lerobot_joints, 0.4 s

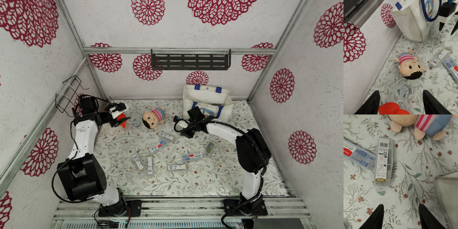R joints 31 113 81 -27 -14 -34, 399 -18 98, 34 46 -82, 91 -39 16, 49. L joints 18 88 75 -36 53 75, 399 296 267, 63 -64 -45, -77 -42 -47, 58. Camera -128 59 886, 64 -1 -77, -1 -100 0
{"right_j1.pos": 30.8, "right_j2.pos": 112.9, "right_j3.pos": 81.1, "right_j4.pos": -27.2, "right_j5.pos": -13.5, "right_j6.pos": -33.8, "right_grip.pos": 54, "left_j1.pos": 17.9, "left_j2.pos": 88.1, "left_j3.pos": 74.7, "left_j4.pos": -36.2, "left_j5.pos": 53.3, "left_j6.pos": 74.9, "left_grip.pos": 63}

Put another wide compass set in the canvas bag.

{"right_j1.pos": 33.6, "right_j2.pos": 115.7, "right_j3.pos": 75.8, "right_j4.pos": -12.1, "right_j5.pos": -18.8, "right_j6.pos": -25.6, "right_grip.pos": 54, "left_j1.pos": 17.9, "left_j2.pos": 88.1, "left_j3.pos": 74.7, "left_j4.pos": -36.2, "left_j5.pos": 53.3, "left_j6.pos": 74.9, "left_grip.pos": 63}
